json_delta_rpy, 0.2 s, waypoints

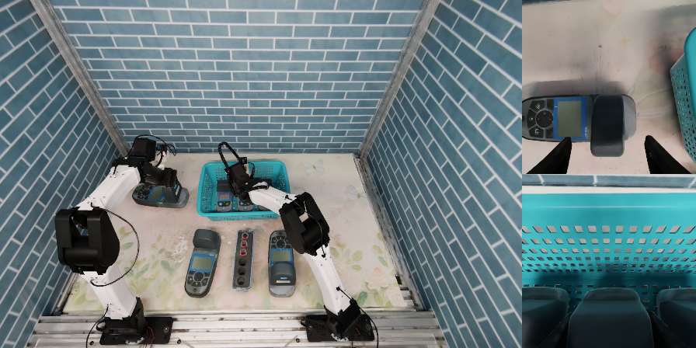R 513 -3 60, 71 5 -70, 6 -100 -1, 64. L 468 286 148, 50 -6 -87, -10 -99 1, 70. Camera -131 -52 890, 64 -2 -76, -2 -100 1

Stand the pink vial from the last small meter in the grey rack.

{"right": {"position": {"x": -2.0, "y": 0.0, "z": 4.0}, "rotation": {"roll": -0.4, "pitch": 0.6, "yaw": 0.5}, "grip": 0.81}, "left": {"position": {"x": 0.4, "y": -0.2, "z": -0.3}, "rotation": {"roll": -0.1, "pitch": -0.1, "yaw": 0.0}, "grip": 0.75}}
